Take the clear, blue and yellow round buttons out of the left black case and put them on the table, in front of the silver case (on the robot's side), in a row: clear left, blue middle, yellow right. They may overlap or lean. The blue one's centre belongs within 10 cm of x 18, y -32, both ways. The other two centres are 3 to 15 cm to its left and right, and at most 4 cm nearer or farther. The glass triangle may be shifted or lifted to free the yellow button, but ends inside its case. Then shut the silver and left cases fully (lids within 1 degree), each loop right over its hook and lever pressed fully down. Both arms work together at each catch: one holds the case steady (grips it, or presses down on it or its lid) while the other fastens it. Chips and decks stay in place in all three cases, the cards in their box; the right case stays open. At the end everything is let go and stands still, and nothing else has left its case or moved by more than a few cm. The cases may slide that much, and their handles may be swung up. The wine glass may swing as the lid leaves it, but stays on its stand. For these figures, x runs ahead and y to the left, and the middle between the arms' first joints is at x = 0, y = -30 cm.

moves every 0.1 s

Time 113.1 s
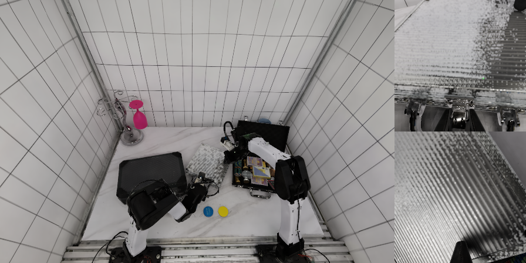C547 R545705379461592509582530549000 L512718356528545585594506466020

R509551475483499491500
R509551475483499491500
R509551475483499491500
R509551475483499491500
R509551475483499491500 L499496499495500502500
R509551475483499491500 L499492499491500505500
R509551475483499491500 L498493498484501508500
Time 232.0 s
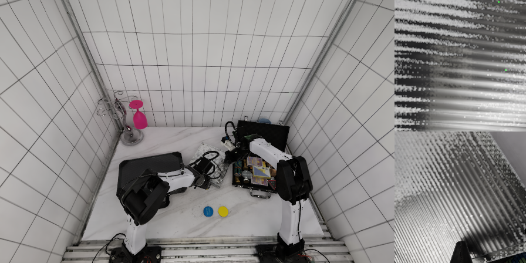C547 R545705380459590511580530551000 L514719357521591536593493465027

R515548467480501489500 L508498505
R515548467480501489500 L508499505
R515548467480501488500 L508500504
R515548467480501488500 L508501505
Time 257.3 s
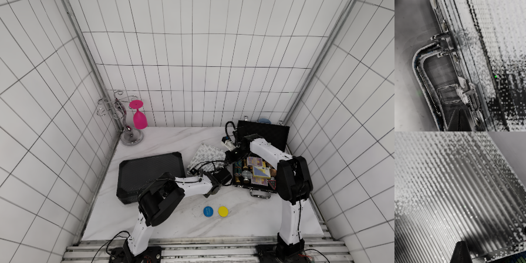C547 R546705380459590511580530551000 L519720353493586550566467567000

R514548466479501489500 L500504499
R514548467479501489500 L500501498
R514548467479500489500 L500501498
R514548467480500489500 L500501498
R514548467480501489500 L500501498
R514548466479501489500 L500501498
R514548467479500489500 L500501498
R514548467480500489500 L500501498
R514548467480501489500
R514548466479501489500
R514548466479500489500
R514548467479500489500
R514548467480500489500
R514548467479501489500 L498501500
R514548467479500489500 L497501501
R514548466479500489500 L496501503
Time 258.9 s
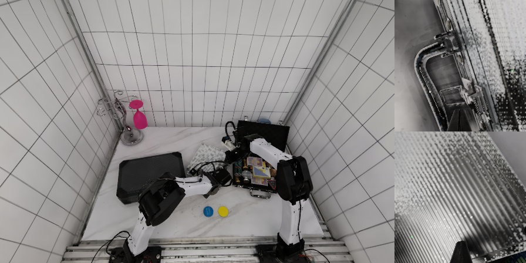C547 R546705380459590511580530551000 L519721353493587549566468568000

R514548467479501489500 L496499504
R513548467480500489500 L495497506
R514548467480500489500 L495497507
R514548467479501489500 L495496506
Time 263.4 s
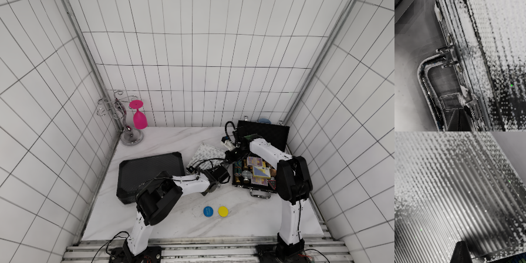C547 R545705380458590511580530551000 L516719355492586550566468567000

R515548466479501488500 L507500500
R515548466479501488500 L507500500
R515548466479501488500 L506500499
R515548466479501488500 L505501499
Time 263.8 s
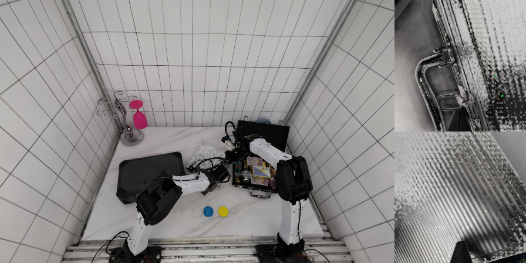C547 R545705380458590511580530551000 L517718356492587549566467568000

R515548466479501488500 L504502498
R515548466479501488500 L503502498
R515548466479501488500 L503502498
R516548466479501488500 L503502498
R516548466479501488500 L503502498
R515548466479501488500 L502502497
R515548466479501488500 L502502497
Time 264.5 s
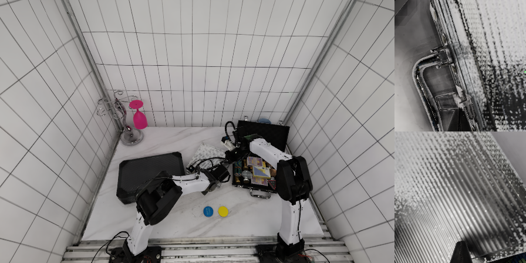C547 R545705380458590511580530551000 L517718356493586550566466567000

R515548466479501488500 L502502496
R515548466479501488500 L501502496
R515548466479501488500 L501502497
R515548466479501488500 L501502497
R515548466479501488500 L501502497
R518554462479501488500 L503501496500501502500
R521560458479501488500 L505499496501500504500
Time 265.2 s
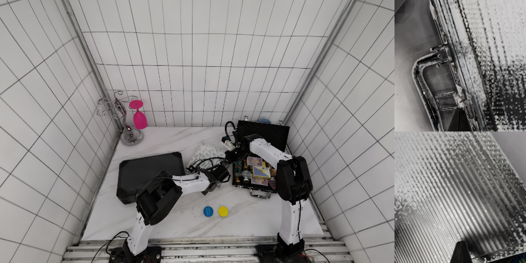C547 R545705380458590512580530552000 L517718356494587550566466567000

R521560458479501488500 L504499498501500504500
R520557460479501488500 L502500499501500504500
R521558460477501487500 L496505499500498504500
R521559459476501487500 L495507500500498504500
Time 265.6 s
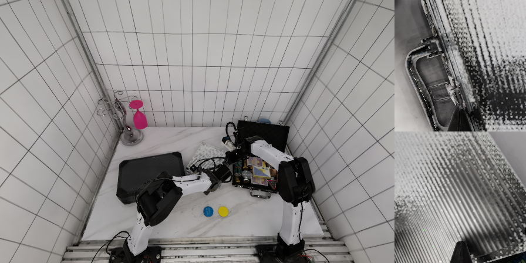C547 R545705380457589515580530553000 L520716355495586550567466566000

R520558459476501487500 L495507500501498504500
R520558460476501487500 L495507500501498504500
R520557460476501487500 L496506500501498503500
R520558460476501487500 L497505499
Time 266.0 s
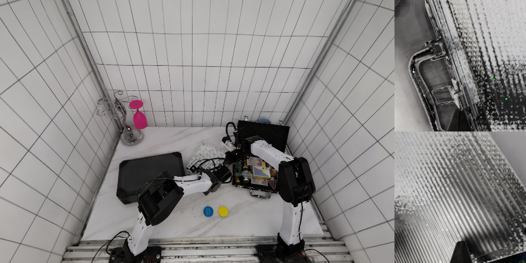C547 R545705380457589515580530553000 L519717356492586551567467566000

R521558459475501487500 L499502500
R521558459475501487500
R521559459475501487500
R521560458475501486500
R521559458475501486500
R500500500500500500500 L500500500
hold
R501501499
R502503498
R499497496498500498500 L501501497
R497490494497499498500 L501502495499501500500
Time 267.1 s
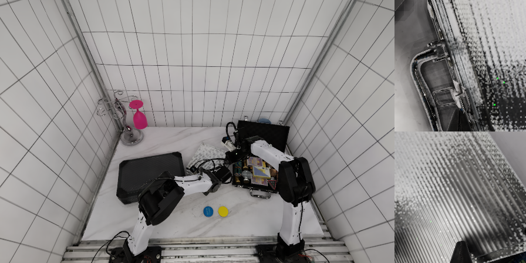C547 R545705380457589515580530552000 L518718356491585551567467567000

R488491488492497495500 L501502495
R479491482488494492500 L501502495
R471494480485493491500 L501502495
R470502473482493489500 L501502496
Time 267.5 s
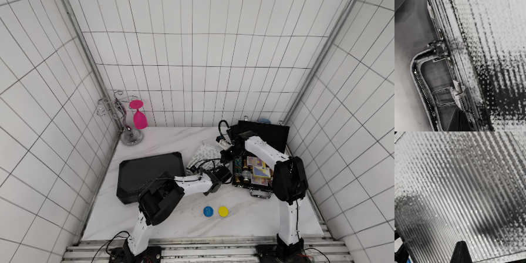C547 R538701377462592506578529556000 L518718356490585552567467567000

R481508474482495490500 L501502496
R490509478485497491500 L501502496
R498509485489500494500 L501502496
R500509490493501496500 L501502496
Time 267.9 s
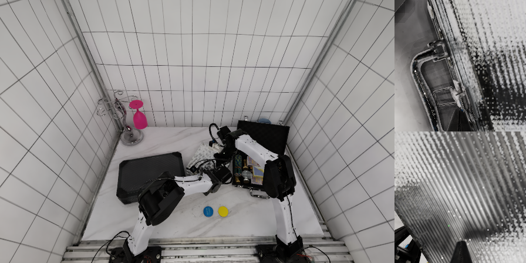C547 R533704371469595493577529557000 L518718356490585552567467567000

R500510495496502498500 L501502496
R499512497497501498500 L501502496
R499512497497501499500 L501502497
R498509499 L502501498
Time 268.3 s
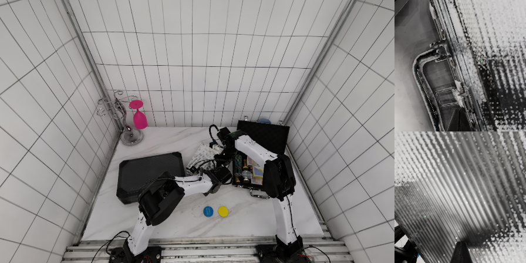C547 R534705371471595492578529556000 L518718355490585552567467567000

R500515495 L502501498
R503523490 L502501498
R503523490 L502501498
R505529488495501498500 L502501498
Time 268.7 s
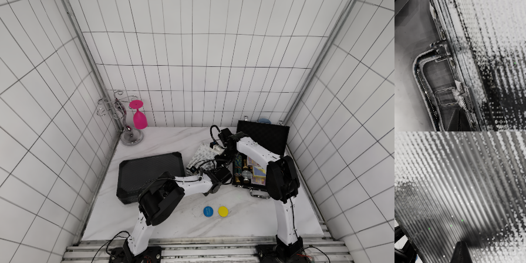C547 R534705371468595496577528557000 L518718355490585552567467567000

R507534485493501497500 L502501498
R508538483492501497500 L502501498
R508538483491501495500 L502501498
R509541481489501494500 L502501498
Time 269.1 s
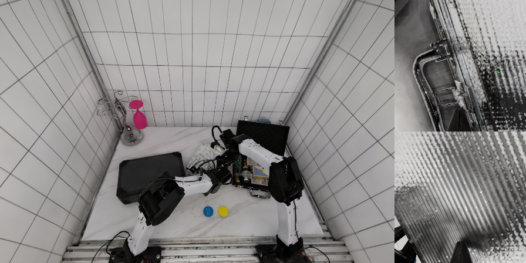C547 R534705371464593500576529558000 L518718355490585552567467567000

R510544479488501493500 L502501498
R511546478488501493500 L502501498
R512548477487501492500 L502501498
R512551476486500491500 L502501498
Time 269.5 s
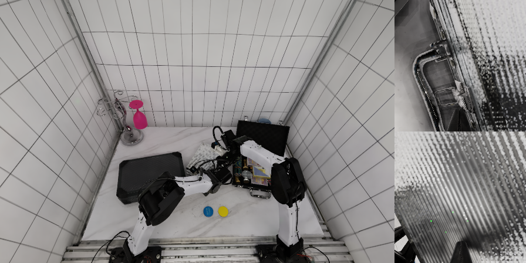C547 R534705370462593503575529559000 L518718355490585552567467567000

R513553474485500491500 L502501498
R513553474484501490500 L502501498
R513553474484500490500 L502501498
R513553474483500489500 L502501498
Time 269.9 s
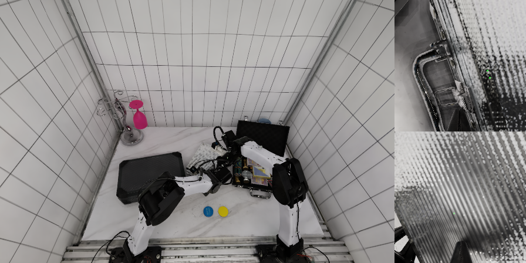C547 R534705370461592504575530559000 L518718355490585552567467567000

R513553474483500489500 L502501498
R513553474483500489500 L502501498
R513553474483500489500 L502501498
R513553474483500489500 L502501498
R513553474483500489500 L502501498
R513553474483500489500 L502501498
R516552473483500489500 L502501498
R519552472483500489500 L502501498
R521551470483500488500 L502501498
R524551469483500488500 L502501498
R525550469483500487500 L502501498
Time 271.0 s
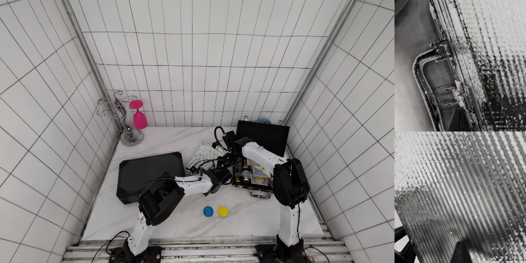C547 R534705370458591505574531560000 L518718355490585552567467567000

R524551469482500486500 L502501498
R524551469481500485500 L502501498
R524551468481500485500 L502501498
R524551469481500485500 L502501498
R524551469481500485500 L502501498
R524550469481500485500 L502501498
R524551469481500485500 L502501498
R525551469481500485500 L502501498
R524550469481500485500 L500500497498501497500
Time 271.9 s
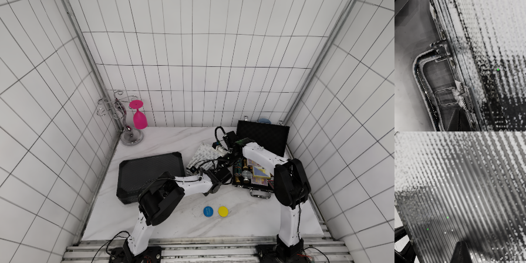C547 R534705370458590505574531560000 L518718355490585552567467567000

R524550469481500485500 L498499495498501495500
R524551469481500485500 L498499496498501495500
R524551468481500485500 L499494503502500497500
R524551469481500485500 L499490508503499498500
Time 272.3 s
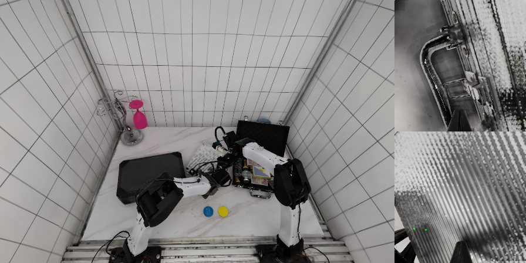C547 R534705370458590505574531560000 L518720352494587548567468567000

R524551469481500485500 L497490509504499499500
R524551469481500485500 L497490509503499500500
R524551469481500485500 L497490509503499500500
R524551469481500485500 L497491509503499500500
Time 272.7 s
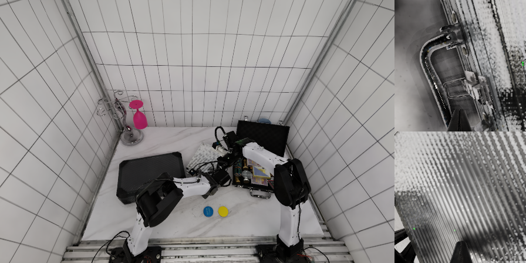C547 R534705370458590505574531560000 L518720352495587548567467567000

R524550469481500485500 L498491508503499500500
R524551469481500485500 L499492507503499500500
R524550469481500485500 L499492507503498500500
R524551469481500485500 L498493507503498500500
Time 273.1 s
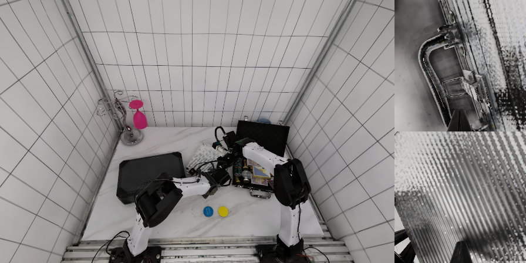C547 R534705370458590505574531560000 L519719352496588548567467566000

R524551469481500485500 L498494506503498500500
R524551469481500485500 L497496505503499501500
R524550469481500485500 L498497504
R524550469481500485500 L499499502
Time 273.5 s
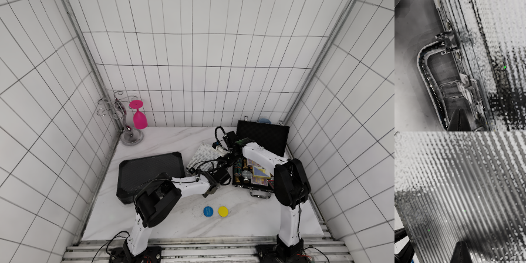C547 R534705370458590505574531560000 L518718353495587550567466566000

R524551469481500485500
R524551469481500485500
R524551469481500485500
R524551468481500485500
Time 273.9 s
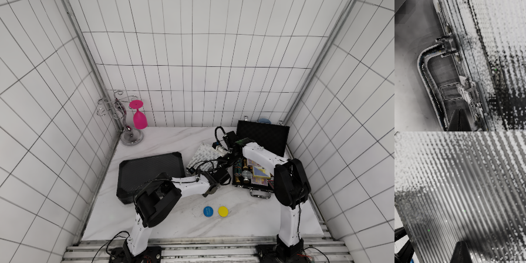C547 R534705370458590505574531560000 L518718353494586551567466566000

R524550469481500485500 L501503500
R524551469481500485500 L501505500
R524550469481500485500 L501507500
R524550469481500485500 L500510499
R524550469481500485500 L500512500
R524551469481500485500 L500514501
R524551469481500485500 L499514500
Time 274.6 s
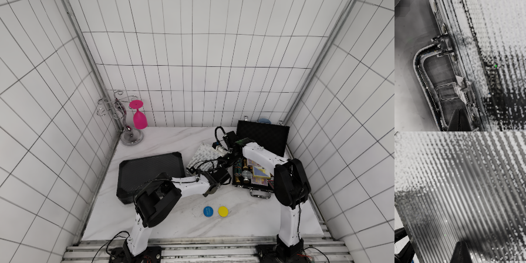C547 R534705370458590505574531560000 L518717354495586552566464566000

R524551469481500485500 L499514499
R524550469481500485500 L499514499
R524551469481500485500 L499514499
R524550469481500485500 L499514499
R524551469481500485500 L499514499
R524551469481500485500 L499514499
R524550469481500485500 L500511498
R524551469481500485500 L501507498
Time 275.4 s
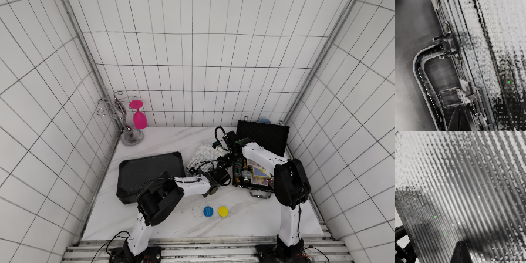C547 R534705370458590505574531560000 L518720354493586551567466566000

R524551469481500485500 L501503498
R524551469481500485500 L501502498
R524550469481500485500 L501502497
R524550469481500485500 L501502497
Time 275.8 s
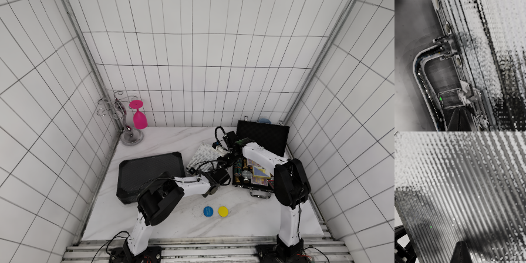C547 R534705370458590505574531560000 L518721355493586551567466566000

R524551469481500485500 L501501497
R524550469481500485500 L501501497
R524551469481500485500 L501500498
R524551469481500485500 L501500498
R524551469481500485500
R524551469481500485500 L499500500
R524550469481500485500 L497500501
R524551469481500485500 L496500502
R524550469481500485500 L496499502
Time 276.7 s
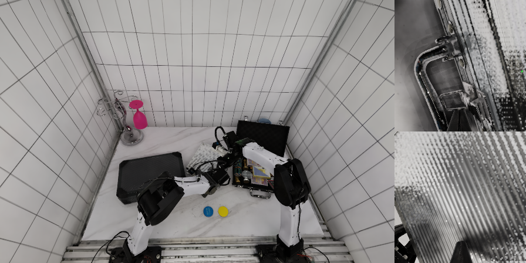C547 R534705370458590505574531560000 L517721354493586550567466566000

R524551469481500485500 L497499502
R524551469481500485500 L497499502
R524551469481500485500 L497499502
R524551469481500485500 L497499502
R524550469481500485500 L497499501
R524551469481500485500 L497498502
R524550469481500485500 L497499502
R524550469481500485500 L497498502
R524551469481500485500 L497497502
R524551468481500485500 L497496502
R524551469481500485500 L497495502
R524551469481500485500 L497494502
R525551469481500485500 L497494502
R524551469481500485500 L497494501
R524550469481500485500 L497495501
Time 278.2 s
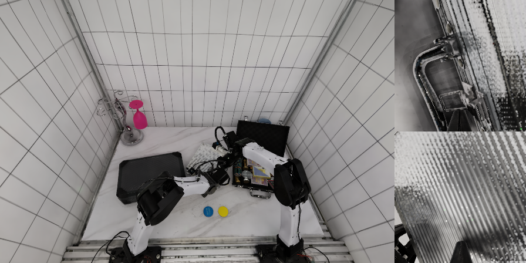C547 R534705370458590505574531560000 L517721355494586550568466566000

R524551469481500485500 L497494501
R524551469481500485500 L497495501
R524550469481500485500 L497495501
R524550469481500485500 L498495501
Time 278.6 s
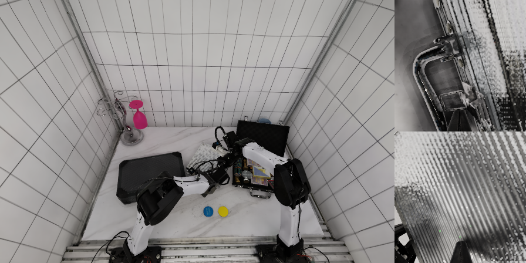C547 R534705370458590505574531560000 L517721354495587549567466566000

R524551469481500485500 L498495502
R524551469481500485500 L498495502
R524551469481500485500 L498495502
R524551469481500485500 L498497502
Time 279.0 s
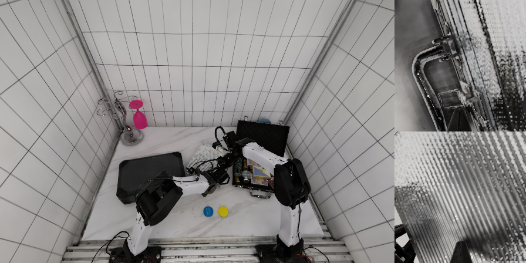C547 R534705370458590505574531560000 L518720355496587550567466566000

R524551468481500485500 L497499501
R524551469481500485500 L498499502
R524551469481500485500 L498499502
R524550469481500485500 L498499502
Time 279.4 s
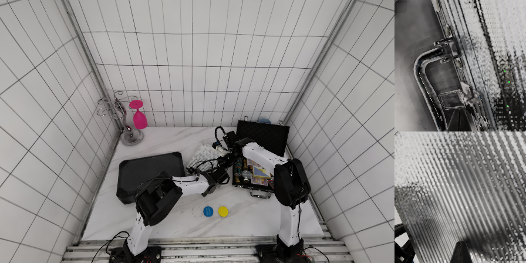C547 R534705370458590505574531560000 L517720355495586550567466566000

R524551468481500485500
R524551469481500485500
R524551469481500485500
R524551468481500485500 L500501501
R524551469481500485500 L501502500
R524551469481500485500 L500503501
R524550469481500485500 L499504501
R524550469481500485500 L498504502
R524551469481500485500 L496504502
R524551469481500485500 L496504502
R524551468481500485500 L496504502
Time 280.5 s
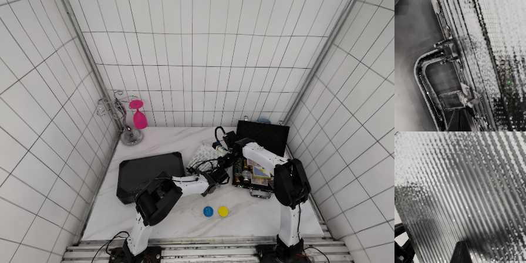C547 R534705370458590505574531560000 L517720355495586550567466566000

R524551469481500485500 L496504502
R524551469481501485500 L496504502
R524551469481501485500 L496504502
R524550469481500485500 L496504501
R524550469481500485500 L496504501
R524551469481501485500 L496504501
R524551469481500485500 L496503501
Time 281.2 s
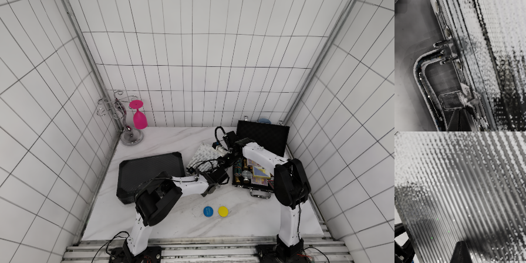C547 R534705370458590505574531560000 L517720355495586551568465565000

R524551469481500485500 L496504501
R524551469481500485500 L498502499499499500500
R524551469481500485500 L501501498498500500500
R524551469481501485500 L501501498
R524551468481500485500 L503500497498501500500
R524551469481500485500 L506498496498502499500
R524551469481501485500 L507498495498502499500
R525551469481501485500 L506498496498502499500
R524551469481501485500 L506498496
R524551469481500485500 L506500496
R524550469481500485500 L506503497
R525550469481501485500 L506503497
R524551469481501485500 L506502497
R524551469481500485500 L506503496
R524551468481500485500 L506503496
R524551469481500485500 L506503496
R524550469481500485500 L506503496
R524551469481501485500 L506503496
R524551469481500485500 L506502497
R524551469481500485500 L506502497
R524551469481500485500 L505502498
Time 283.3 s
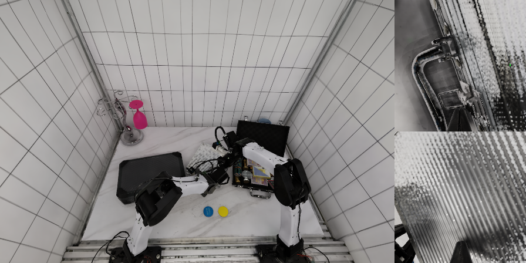C547 R534705370458590505574531560000 L517720355496587550568465565000

R524550469481500485500 L504502498
R524551469481501485500 L502502499
R525551469481501485500 L501501499
R524551469481501485500
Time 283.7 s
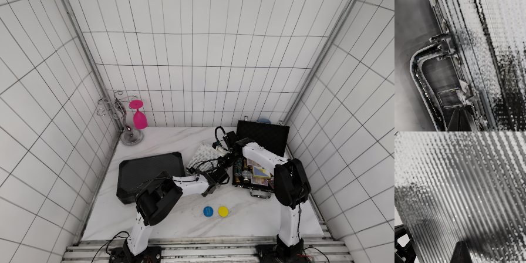C547 R534705370457590505574531560000 L518721354497587549568466565000

R524551469481500485500
R524551469481500485500 L500500502
R524551469481501485500 L499500504
R524551469481500485500 L498500505
R524550469481500485500 L497500504
R524551469481500485500 L495501504
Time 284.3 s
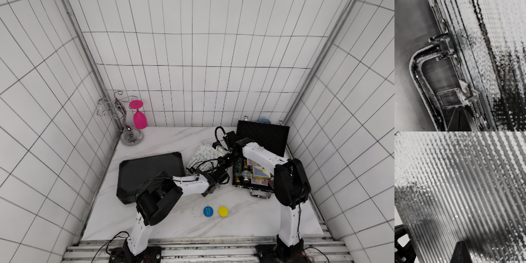C547 R534705370457590505574531560000 L518721355497587549569467565000

R524551469481501485500 L493501505
R524551469481500485500 L493500505
R524551469481500485500 L495500503
R524550469481500485500 L495500503
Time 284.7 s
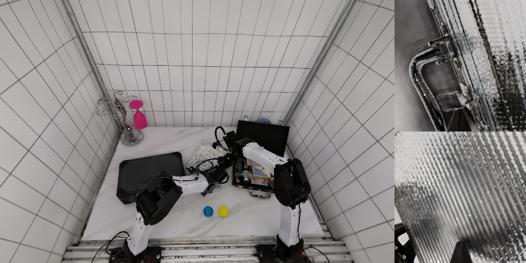C547 R534705370457590505574531560000 L518721355497588548569467564000

R524550469481501485500 L494500503
R524550469481501485500 L495500503
R524551469481500485500 L495500503
R524551469481500485500 L495500503
R524551469481501485500 L495499503
R524551469481501485500 L495498503
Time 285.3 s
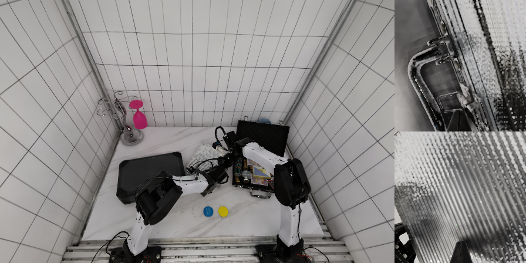C547 R534705370457590505574531560000 L518721355498588548569467564000

R524551469481501485500 L495498503
R524551469481500485500 L495498503
R524551469481500485500 L495497503
R524551468481500485500 L495496503
